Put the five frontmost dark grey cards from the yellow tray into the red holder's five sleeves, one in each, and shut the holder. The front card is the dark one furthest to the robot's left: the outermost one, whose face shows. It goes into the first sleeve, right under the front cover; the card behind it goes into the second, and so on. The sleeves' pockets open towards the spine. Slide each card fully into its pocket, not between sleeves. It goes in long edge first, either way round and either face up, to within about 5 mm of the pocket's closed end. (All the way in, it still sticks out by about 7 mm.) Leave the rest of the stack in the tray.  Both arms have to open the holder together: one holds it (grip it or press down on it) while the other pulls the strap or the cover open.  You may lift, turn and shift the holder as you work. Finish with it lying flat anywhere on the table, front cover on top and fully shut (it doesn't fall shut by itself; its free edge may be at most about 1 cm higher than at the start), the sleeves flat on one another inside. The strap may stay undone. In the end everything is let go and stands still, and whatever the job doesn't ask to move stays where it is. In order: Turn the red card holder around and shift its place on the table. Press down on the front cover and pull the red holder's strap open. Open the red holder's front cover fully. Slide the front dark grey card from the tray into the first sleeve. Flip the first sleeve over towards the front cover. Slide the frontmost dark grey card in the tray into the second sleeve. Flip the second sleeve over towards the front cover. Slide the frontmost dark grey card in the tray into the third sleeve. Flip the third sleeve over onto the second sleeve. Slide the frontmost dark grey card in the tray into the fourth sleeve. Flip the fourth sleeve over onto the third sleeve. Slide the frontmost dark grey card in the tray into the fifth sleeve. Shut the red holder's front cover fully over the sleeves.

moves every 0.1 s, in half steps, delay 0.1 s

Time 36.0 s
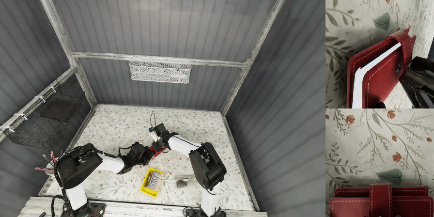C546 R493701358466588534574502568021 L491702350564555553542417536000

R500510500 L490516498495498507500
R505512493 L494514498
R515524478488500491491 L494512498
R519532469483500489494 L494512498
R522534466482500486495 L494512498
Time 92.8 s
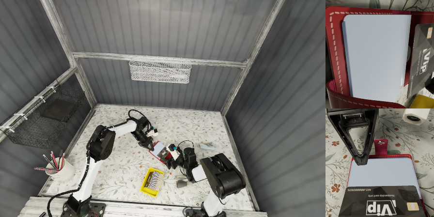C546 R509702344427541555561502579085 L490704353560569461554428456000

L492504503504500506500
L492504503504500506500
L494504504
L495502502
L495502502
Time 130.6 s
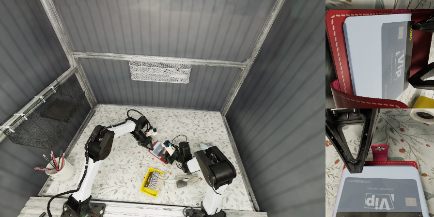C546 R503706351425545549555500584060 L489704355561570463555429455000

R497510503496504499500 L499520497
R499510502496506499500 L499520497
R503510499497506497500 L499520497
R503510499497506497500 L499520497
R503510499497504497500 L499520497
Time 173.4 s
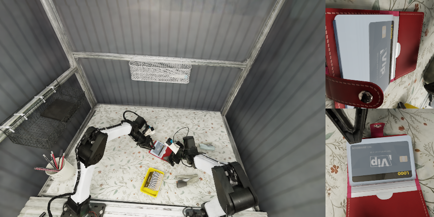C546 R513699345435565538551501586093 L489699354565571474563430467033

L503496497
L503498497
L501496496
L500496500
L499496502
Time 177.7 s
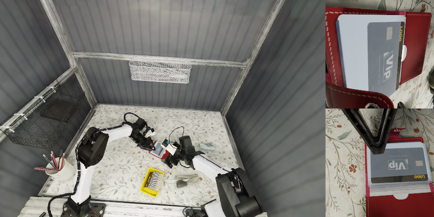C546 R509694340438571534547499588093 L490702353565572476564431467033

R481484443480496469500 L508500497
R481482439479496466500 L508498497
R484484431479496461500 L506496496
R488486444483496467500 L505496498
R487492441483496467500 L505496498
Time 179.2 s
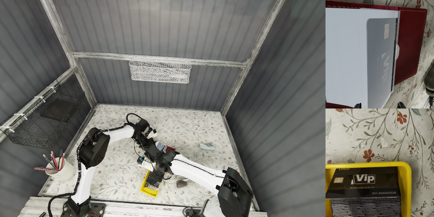C546 R493690309474596507533502594093 L493702351564572474565431469033

R497508480493500484500 L506462507505498498500
R501506487496500488500 L509458506506498496500
R503506493497500490500 L513454505508498497500
R503506497497500490500 L514452503508498497500
R503504497497498490500 L516448502509500495500
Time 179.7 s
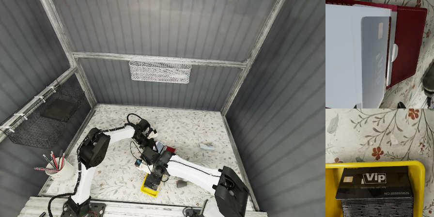C546 R492691306478597505533502594093 L494702350564572473566431470033

R503504497497498492500 L515448506509498495500
R501504496498498493500 L509448510510498495500
R501504496498498493500 L506450511510498495500
R501504496 L504450512511500494500
L504450512511500494500
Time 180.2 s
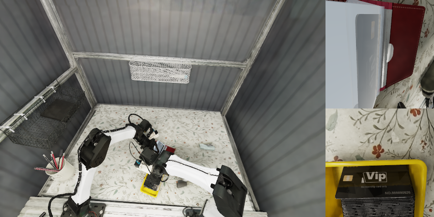C546 R492691306480598504533502594093 L496701349564572473566431471033

L504450512511500494500
L505456510510500495500
L502472507506500496500
L497494501
L496508499
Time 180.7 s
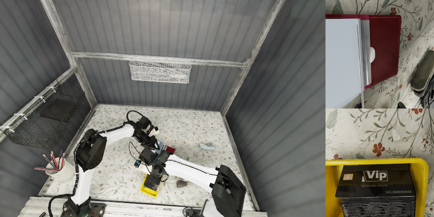C546 R493691305482598504533502594093 L497694351566571477564430467033

L497510497
L497510497
L499510497
L499510497
L499510497
L499510497
L499510497
L499510497
R494506500 L512500492
R488512497 L523490485
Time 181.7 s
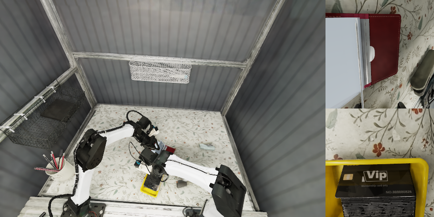C546 R493691305482598504533502595093 L497694350566572477564430467033

R482518497 L533486481
R477520498 L545482479
R480520503 L547484484
R483520506 L550486492503494499500
R484520509 L550494498504492500500
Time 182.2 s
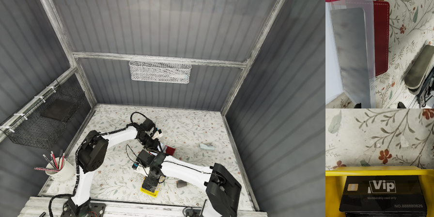C546 R490695304483598503531503595093 L502694344564572473564430467033

R484520507 L551502501504492500500
R490516505 L549512502505492498500
R493510502 L545524505503492499500
R497506501 L535528509503492499500
R500506500 L524534510503494499500
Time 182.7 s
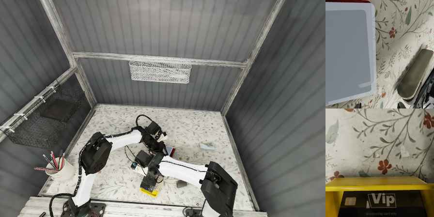C546 R488697305482598504532502595093 L510695341565572474564430467033

R500506500 L520534510503494499500
R502506501 L517536507503494499500
R503506499 L494508515502494501476
R503506499 L471478525502496501476
R505506498 L467466528502496501487
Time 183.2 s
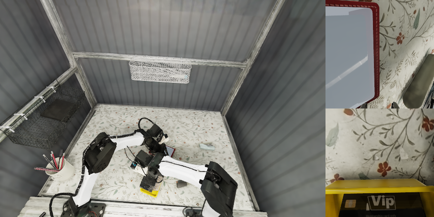C546 R487697306481598504532502595093 L512700341565572475564430467016

R505506498 L453454533
R505506498 L449438538506498496500
R505504498 L446432539507500492500
L443432540508502490500
L464442527506502490500
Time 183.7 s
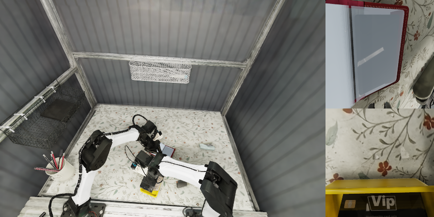C546 R487698305481598504532503595093 L501699346563574475567432470009

L469458520506504491500
L473466515505504493500
L472468517505504493500
L478468517505502493500
L483470517505500493500
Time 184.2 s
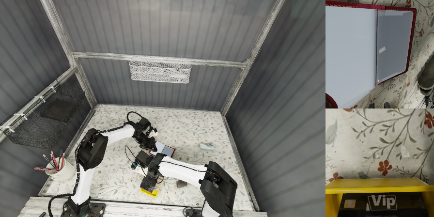C546 R488698305481598504532503595093 L494698350563574475567432469009

L488472515504502491500
L489474513504502491500
L486476514503500493500
L487480512502500494500
L486482509
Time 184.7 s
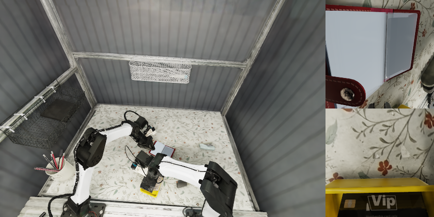C546 R488698305481598504532503595093 L490698352564573476566432468009

L486484509
L490484509
L493484506
L499484502
L501484503
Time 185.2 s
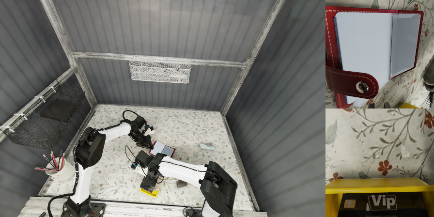C546 R488698305481598504532503595093 L488698353564573476566432467009

L501484503
L501484503
L501484503
L500486504
L502486505
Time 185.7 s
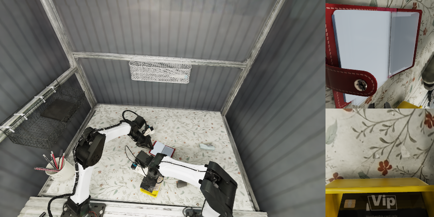C546 R488698305481598504532503595093 L488697353565572475565431468009

L502488505
L501490503
L499494502
L500494500
L500494500
L500494500
hold
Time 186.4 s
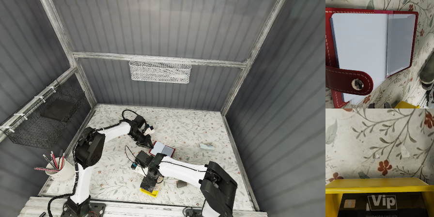C546 R488698305481598504532503595093 L488696353565572476564431468009

hold
hold
hold
hold
hold
hold
R498498499
hold
R497498501
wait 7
R497498501
R497498501
R497498503
R497498503
R497498503
hold
hold
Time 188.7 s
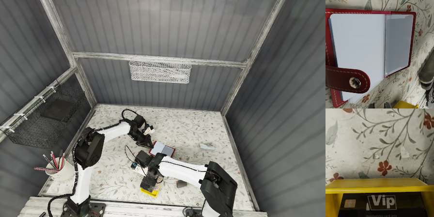C546 R487697305481598504532503595093 L488695353565572476564431468009

hold
hold
hold
R501502498
hold
R503504499
hold
hold
R503504499
R503504499
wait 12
R500498500
hold
R498498499
hold
hold
hold
hold
R500498500502500501495
R500498500500500500495
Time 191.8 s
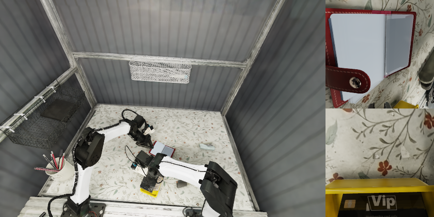C546 R488698305481598504532502595092 L488695353565572476564431468009

R500500500500500500495
R498498499499498502495
R500498500499500502495
R500498500500500500495
R498500499500500500495
